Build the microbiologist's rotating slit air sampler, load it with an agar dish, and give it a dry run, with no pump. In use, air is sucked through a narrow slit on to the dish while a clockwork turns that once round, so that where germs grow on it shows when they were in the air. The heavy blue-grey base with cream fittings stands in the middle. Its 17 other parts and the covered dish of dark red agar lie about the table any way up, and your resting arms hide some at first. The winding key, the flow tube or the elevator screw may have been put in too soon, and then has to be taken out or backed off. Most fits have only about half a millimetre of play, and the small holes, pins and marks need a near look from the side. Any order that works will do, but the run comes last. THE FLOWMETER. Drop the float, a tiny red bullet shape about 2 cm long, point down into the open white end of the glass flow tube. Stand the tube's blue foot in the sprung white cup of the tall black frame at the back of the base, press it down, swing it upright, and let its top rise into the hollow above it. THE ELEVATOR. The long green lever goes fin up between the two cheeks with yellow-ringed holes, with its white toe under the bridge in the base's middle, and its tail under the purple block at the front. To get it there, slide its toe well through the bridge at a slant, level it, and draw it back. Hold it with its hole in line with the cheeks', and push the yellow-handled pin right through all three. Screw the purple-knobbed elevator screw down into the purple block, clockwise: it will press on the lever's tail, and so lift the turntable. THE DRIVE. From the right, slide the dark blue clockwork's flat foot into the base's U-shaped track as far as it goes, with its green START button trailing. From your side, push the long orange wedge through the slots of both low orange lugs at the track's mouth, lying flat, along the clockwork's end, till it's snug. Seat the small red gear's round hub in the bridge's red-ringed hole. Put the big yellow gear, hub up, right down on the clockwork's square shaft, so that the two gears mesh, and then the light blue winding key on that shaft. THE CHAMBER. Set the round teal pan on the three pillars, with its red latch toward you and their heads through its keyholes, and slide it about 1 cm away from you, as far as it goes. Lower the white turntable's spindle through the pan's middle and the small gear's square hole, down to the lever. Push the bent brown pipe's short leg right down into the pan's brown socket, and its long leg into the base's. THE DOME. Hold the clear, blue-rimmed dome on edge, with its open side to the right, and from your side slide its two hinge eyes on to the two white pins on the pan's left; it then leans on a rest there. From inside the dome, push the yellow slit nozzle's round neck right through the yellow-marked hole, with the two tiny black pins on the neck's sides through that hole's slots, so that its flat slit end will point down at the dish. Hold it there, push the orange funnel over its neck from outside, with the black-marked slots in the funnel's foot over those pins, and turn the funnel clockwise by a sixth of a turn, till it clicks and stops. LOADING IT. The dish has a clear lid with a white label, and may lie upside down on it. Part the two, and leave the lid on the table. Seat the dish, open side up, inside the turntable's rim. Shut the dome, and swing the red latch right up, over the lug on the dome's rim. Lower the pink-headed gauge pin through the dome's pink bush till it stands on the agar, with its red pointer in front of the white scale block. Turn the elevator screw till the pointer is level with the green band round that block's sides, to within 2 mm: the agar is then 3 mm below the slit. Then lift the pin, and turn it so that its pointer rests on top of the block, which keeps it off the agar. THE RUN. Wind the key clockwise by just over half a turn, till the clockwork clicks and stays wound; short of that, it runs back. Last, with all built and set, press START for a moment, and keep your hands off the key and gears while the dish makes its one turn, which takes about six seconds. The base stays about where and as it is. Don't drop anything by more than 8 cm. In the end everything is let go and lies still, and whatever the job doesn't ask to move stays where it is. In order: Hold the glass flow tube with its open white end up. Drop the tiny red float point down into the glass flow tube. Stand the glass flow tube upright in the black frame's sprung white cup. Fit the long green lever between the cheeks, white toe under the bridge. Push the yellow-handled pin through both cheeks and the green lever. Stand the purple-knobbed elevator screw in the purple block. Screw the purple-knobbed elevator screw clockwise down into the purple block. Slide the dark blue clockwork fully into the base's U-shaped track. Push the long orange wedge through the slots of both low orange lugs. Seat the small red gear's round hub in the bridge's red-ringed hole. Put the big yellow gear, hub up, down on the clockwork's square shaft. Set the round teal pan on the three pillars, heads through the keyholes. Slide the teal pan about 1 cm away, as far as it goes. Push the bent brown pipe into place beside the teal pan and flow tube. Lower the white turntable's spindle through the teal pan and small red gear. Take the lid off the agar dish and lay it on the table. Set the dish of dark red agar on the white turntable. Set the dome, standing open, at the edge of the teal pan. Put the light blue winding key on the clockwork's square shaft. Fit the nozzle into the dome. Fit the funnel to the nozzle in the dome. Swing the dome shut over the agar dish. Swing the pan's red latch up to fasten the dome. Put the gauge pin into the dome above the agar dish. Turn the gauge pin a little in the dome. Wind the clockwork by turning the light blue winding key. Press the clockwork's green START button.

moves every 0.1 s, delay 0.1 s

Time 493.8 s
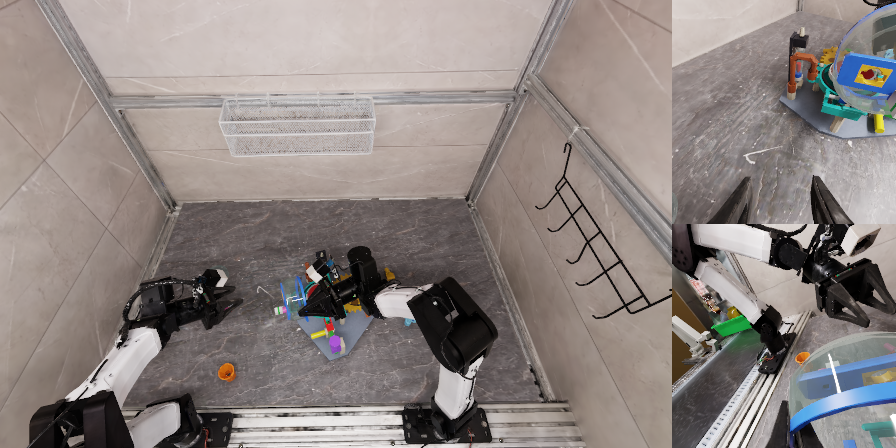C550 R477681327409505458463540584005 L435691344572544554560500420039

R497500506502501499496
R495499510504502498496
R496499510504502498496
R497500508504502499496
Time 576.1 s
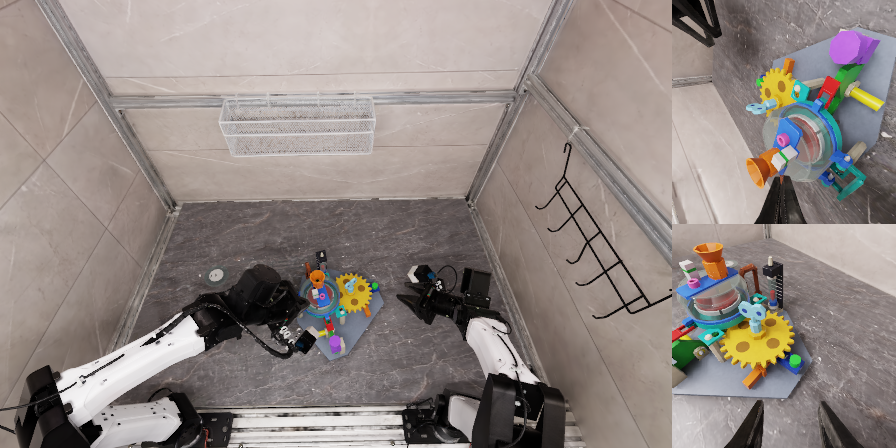C550 R544690346427542554559499581039 L483679331563566541446575461000

L518480499523514469500
L515483501521511474500
L514483503519509478500
L514477507519507479500
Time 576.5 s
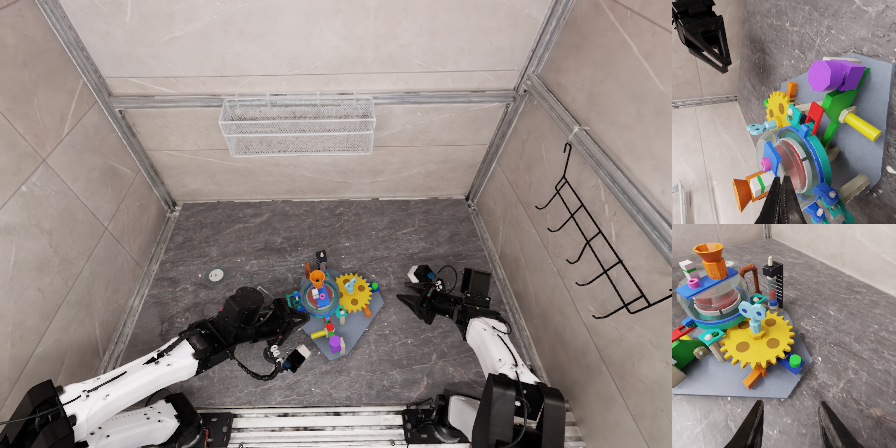C550 R544690346427542554559499581039 L483687326577552537456585471000

L514475509519506481500
L513479509518505483500
L511484510516504485500
L510488509514503486500
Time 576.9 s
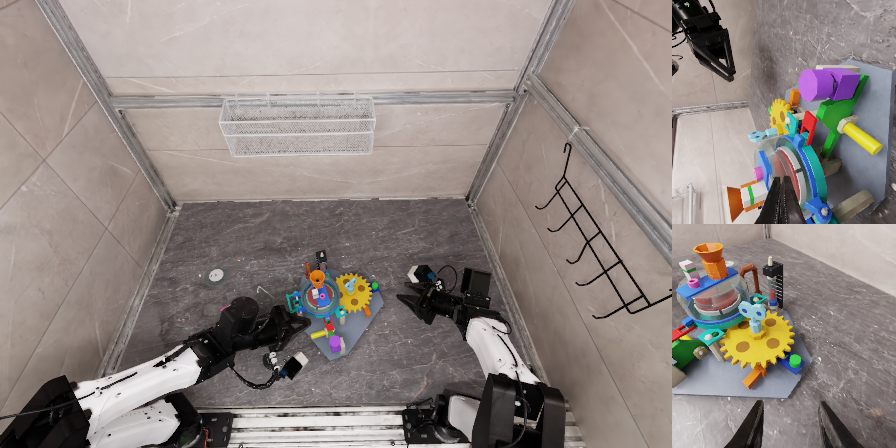C550 R544690346427542554559499581039 L483691324582544536462590478000

L510488510513503487500
L510485510514503488500
L510483511514502488500
L510483511514502488500
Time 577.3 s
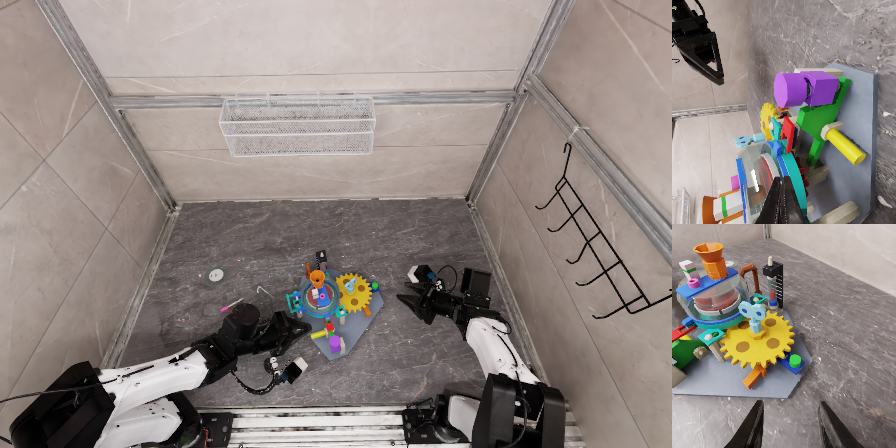C550 R544690346427542554559499581039 L483698324584542535463591479000

L510484510513502488500
L509485510513502488500
L508484510513502489500
L508482510513502488500
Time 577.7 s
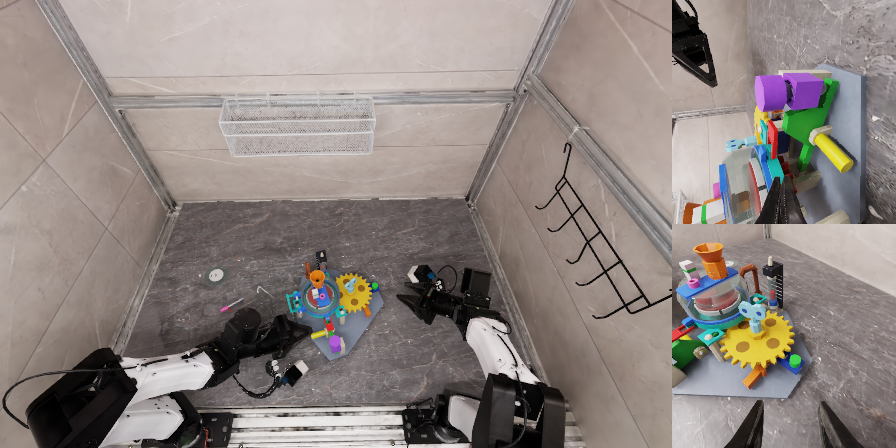C550 R544690346427542554559499581039 L483702324584541535464591480000

L509480510513502488500
L508484509512502489500
L507488509511501490500
L507488508510501491500
